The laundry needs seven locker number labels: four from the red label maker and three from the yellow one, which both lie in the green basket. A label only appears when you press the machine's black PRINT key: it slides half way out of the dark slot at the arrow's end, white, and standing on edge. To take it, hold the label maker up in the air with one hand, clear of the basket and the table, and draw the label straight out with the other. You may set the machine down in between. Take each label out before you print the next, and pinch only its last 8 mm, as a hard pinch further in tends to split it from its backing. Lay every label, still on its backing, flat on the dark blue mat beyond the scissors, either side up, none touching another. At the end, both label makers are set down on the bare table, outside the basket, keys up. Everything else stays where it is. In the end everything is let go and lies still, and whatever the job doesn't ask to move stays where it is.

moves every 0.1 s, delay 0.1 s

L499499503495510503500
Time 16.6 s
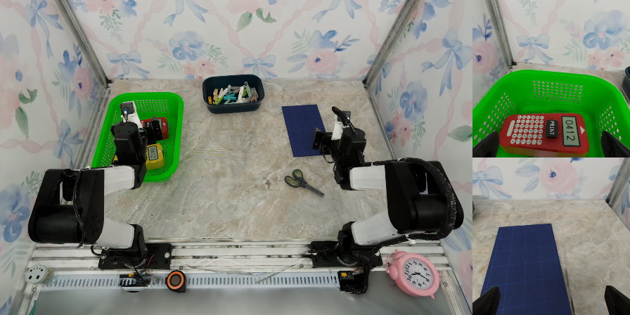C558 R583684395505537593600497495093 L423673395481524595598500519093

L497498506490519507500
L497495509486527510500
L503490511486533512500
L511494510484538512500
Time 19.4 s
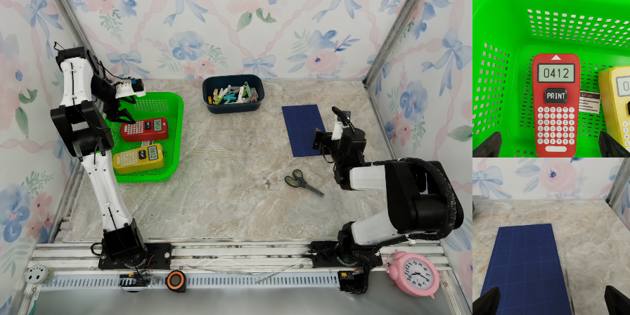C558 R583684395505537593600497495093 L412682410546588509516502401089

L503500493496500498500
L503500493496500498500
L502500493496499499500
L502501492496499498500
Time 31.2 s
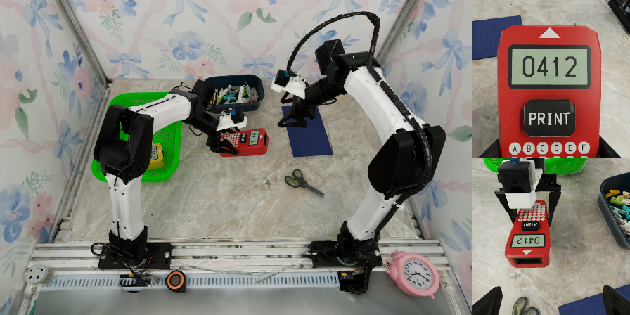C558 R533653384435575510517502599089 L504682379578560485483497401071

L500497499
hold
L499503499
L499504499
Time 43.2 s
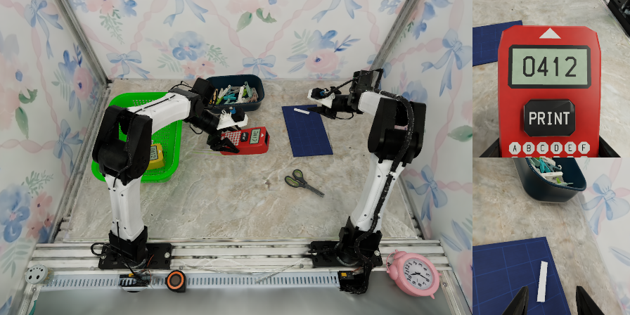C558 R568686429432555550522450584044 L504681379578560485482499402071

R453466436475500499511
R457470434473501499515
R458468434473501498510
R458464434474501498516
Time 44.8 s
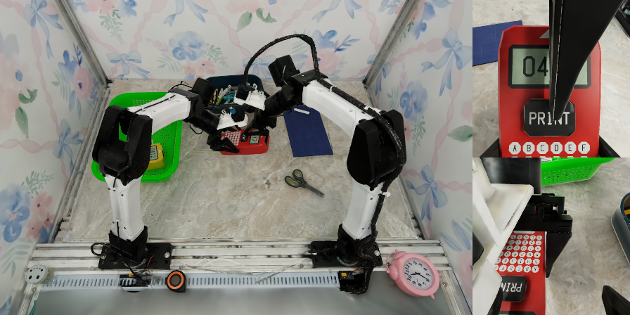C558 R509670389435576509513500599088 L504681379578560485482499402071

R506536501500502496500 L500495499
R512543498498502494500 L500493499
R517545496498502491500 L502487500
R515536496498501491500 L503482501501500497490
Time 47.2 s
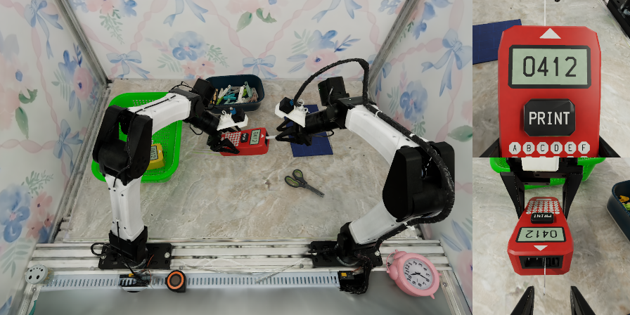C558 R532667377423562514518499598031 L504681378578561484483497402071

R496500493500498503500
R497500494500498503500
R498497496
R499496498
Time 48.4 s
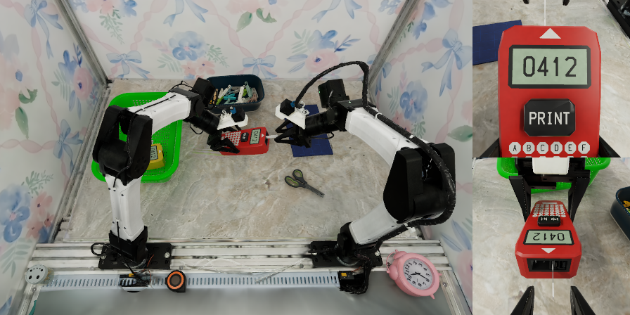C558 R531667375420559513516500599031 L504681379578561485483498402071

R501500501499500499470
R501500500499500499489
hold
hold
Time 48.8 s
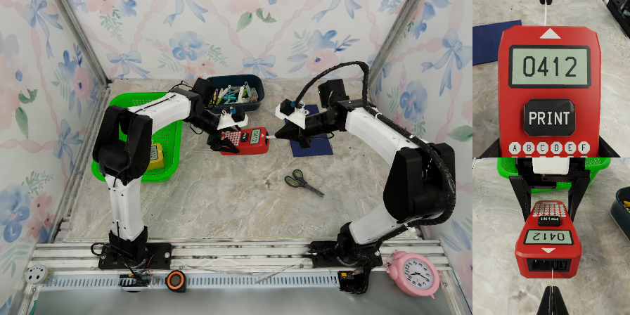C558 R531667375420559513515499599000 L504681379578561485482498402071

hold
R502499501
R504499501
R508498501
R512497500 L499502501
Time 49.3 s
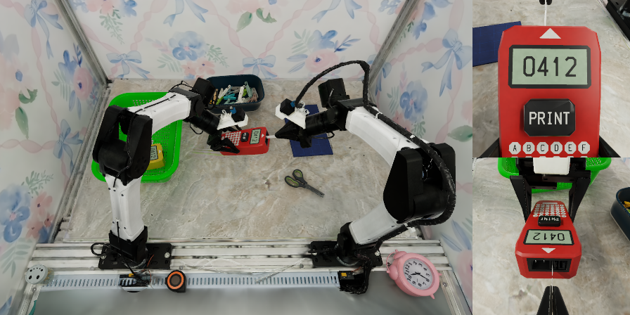C558 R532667375421560512515499599000 L504681378578560484482498402071

R519494499 L499502501
R524492498 L498503501
R530489497 L497503501
R533488494 L497503500
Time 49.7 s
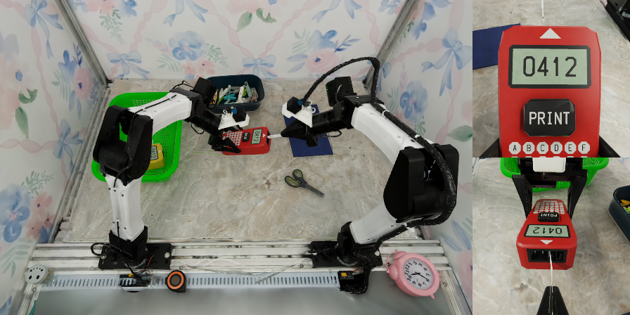C558 R537664375421559513515499599000 L505680378579560484481498402071

R534498506504500499500 L498503500
R532509519508500499500 L499503500
R530524538512500499500 L500502499
R529534551515500498500 L500502499
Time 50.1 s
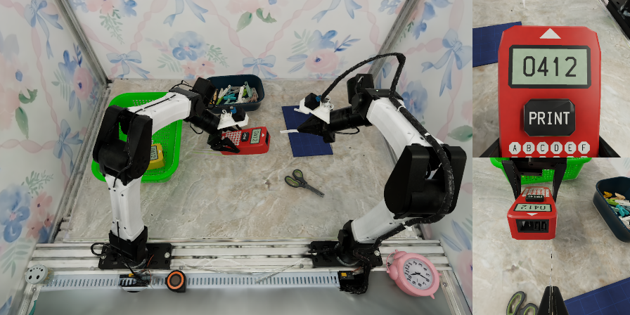C558 R549664379423561518519494598000 L504681379578560485482498402071

R528537561519501497500 L500502499
R528534567523502496500 L500502499
R529532570525502496500
R531531572526503495500
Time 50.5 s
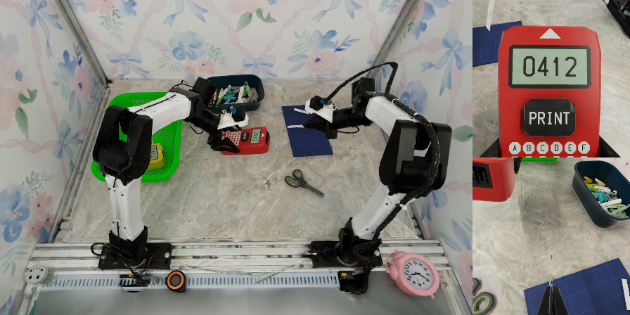C558 R559678397425560530521479595000 L504681379578561485482498402071

R532533572526503495500
R532533572526503495500
R531532570525504495500
R530532567525504495500
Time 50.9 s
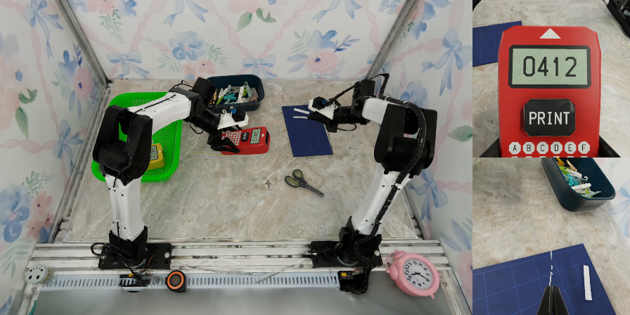C558 R567689415429556542523463590000 L504681379578561485482498402071

R522532549519503496500
R515533533514502497500
R507524518509501498500
R504516512507500499500
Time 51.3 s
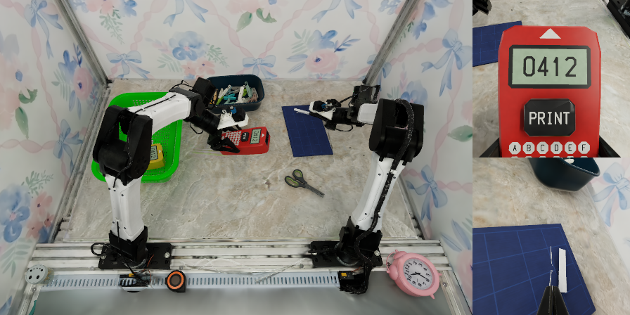C558 R573702428431551552524449582000 L504681379578561485482498402071

R503509508505500499500
R503507505503500499500
R502507503
R502507503
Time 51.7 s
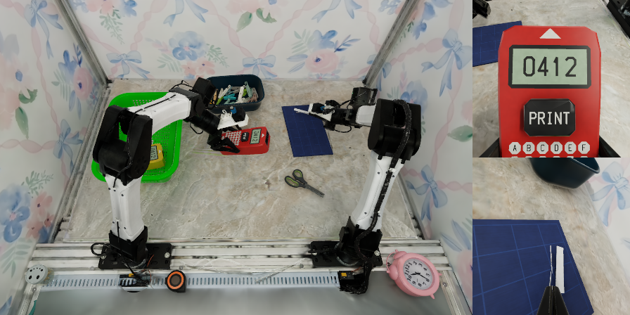C558 R574702430432550553523446581000 L504681379578561485482498402071

R502507503
R502507503
R502507502
R502504501
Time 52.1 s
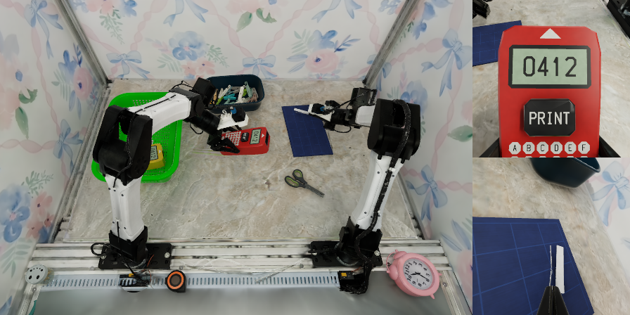C558 R574703430432550553523445580000 L504681379578561485482498402071

R502501501
hold
hold
hold
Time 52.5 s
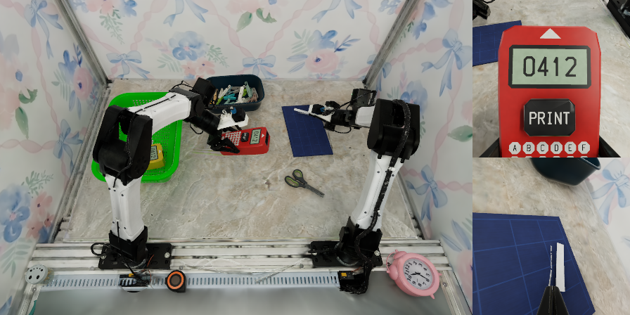C558 R574704430432550554523445580000 L504681379578561485482498402071

hold
R499500500500500501516
R499500500500500501516
R499501499500500501512
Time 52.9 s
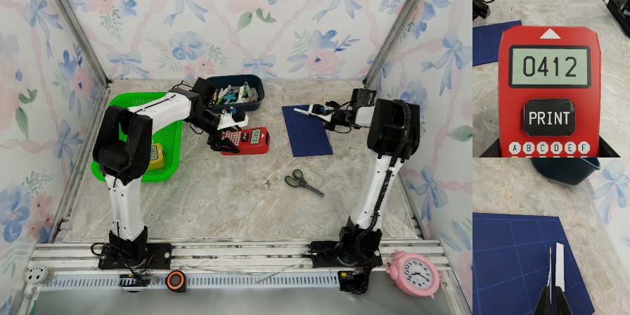C558 R574704431432550554523444580010 L504681379578561485482498402071

R499501499
R499501498
R499502498
R501492497499500501505
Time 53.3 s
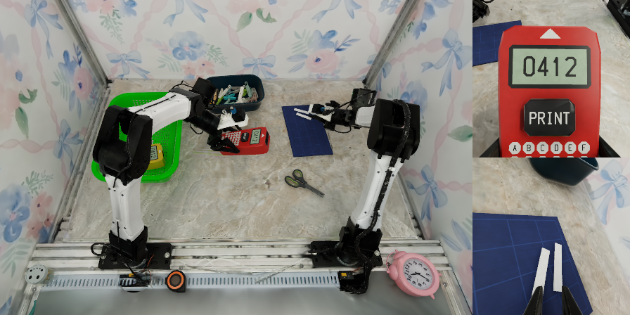C558 R574704431432549555523444579016 L504681379578561485482498402071

R502482496499500500505
R503473495499500500508
R504463495500500500506
R488448484497499499514
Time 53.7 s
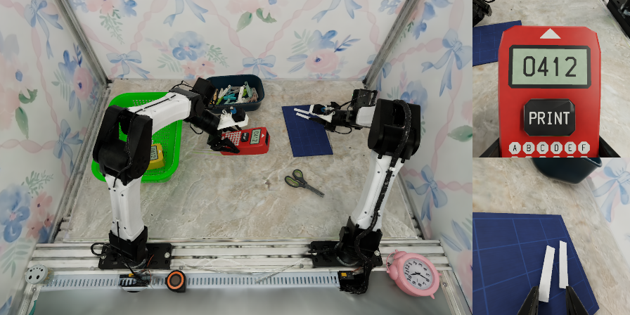C558 R575704429432551553525448582024 L504681379578561485482498402071

R472438473493498498511
R460436462488497497516
R451445453482497497511
R451459446477498497516
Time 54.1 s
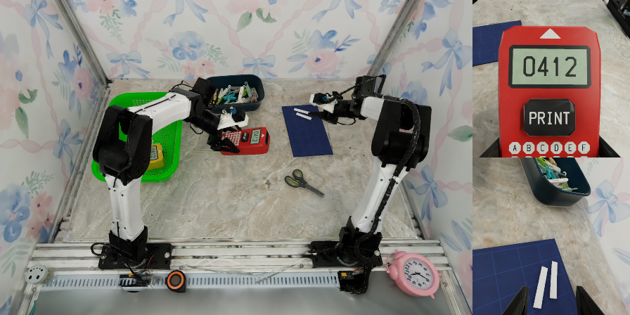C558 R568686423431553549522451584044 L504681379578561485482498402071

R456466444474500496511
R459464445474501495516
R460458446476501495511
R460454447478501494516
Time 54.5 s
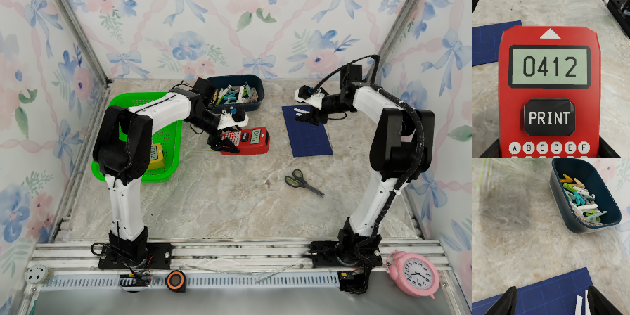C558 R552675409429563532517471594065 L504681379578561485482498402071

R460453445478501494511
R460459448477501494516
R461465451477501494511
R460484463483502495505
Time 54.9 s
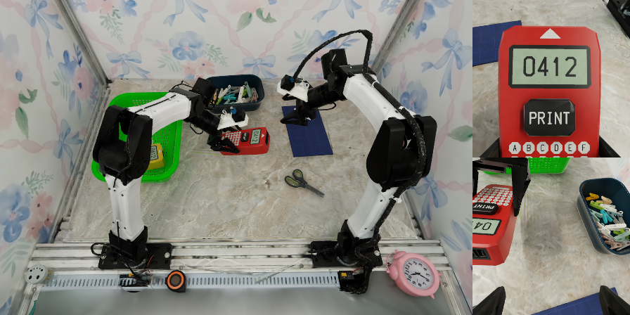C558 R536662396430570517514489598086 L504681379578561485482498402071

R459501474488503495500
R457518487493504496500
R455526499496504496500
R458530507499504497500
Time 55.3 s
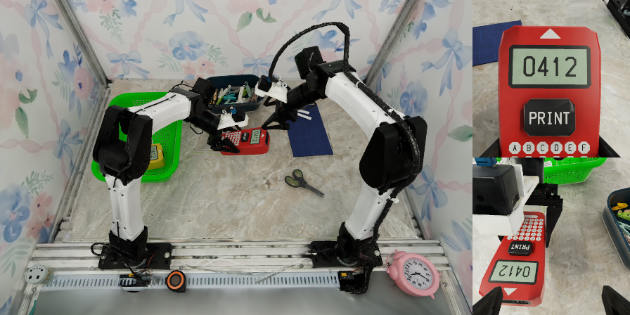C558 R518662387432573507512502599088 L504681379578561485482498402071

R462531512500504497500
R474525510502504497500
R484518509503504498500
R499526506503503495500 L500498500
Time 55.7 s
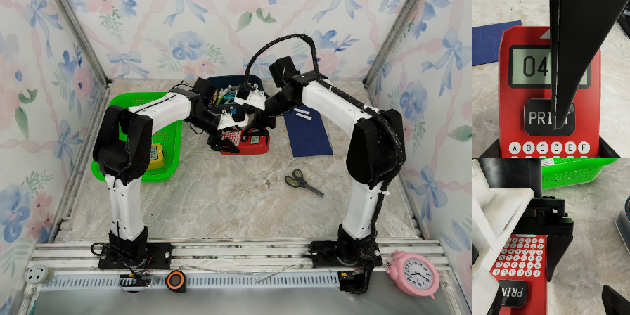C558 R508670389433574506513504599088 L504681379578561485482498402071

R509536503502502493500 L500495500
R515541501501501491500 L500493500
R519545499500501488500 L502488500
R517537498500501488500 L503483500502501496490
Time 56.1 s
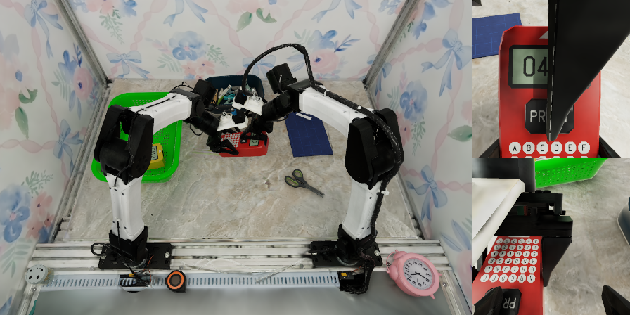C558 R507675389432573508514503599088 L503684378576563484483496402071

R517532499500501487500 L505480500502501495490
R518530498500501487500 L506478500502501494490
R518530498500501487500 L506478500502501494490
R511500498500501492500 L505482500502501493490
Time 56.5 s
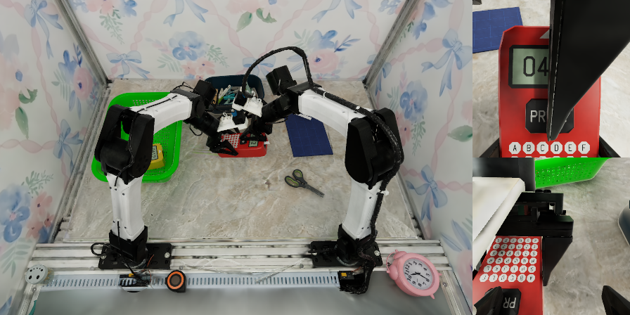C558 R507676390431572508514502599088 L503685379575565485484495401071

R505470499501501497500 L505486500502502493490
R521458490501501498494 L506487500502502493490
R537454479501501499494 L505487500502501494490
R551458461502500503485 L503490500502501496490
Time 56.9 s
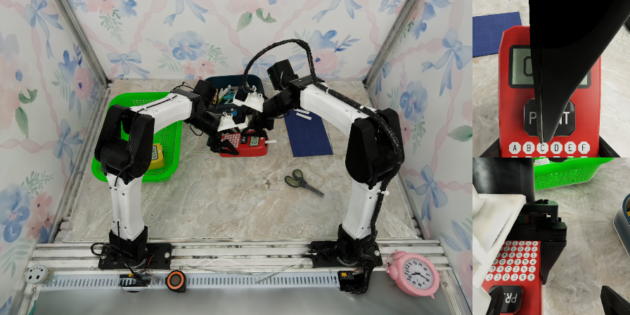C558 R509671390433573508516503599085 L504684379576563484483495402071

R556458447504499508488 L502491500502501497490
R547476444504497511480 L502491499502501497490
R535490452505495513485 L502491499502501497490
R520508470504494512478 L501492500502500497490
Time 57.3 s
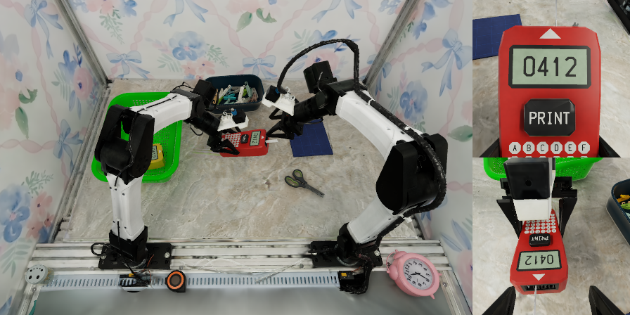C558 R529662376427567513520504598058 L504683379577562484483496402071

R511517485505494511485 L501493500
R501512495506495508481 L500493500
R496505499508495506488 L500494500
R494497501508496504493 L500496500
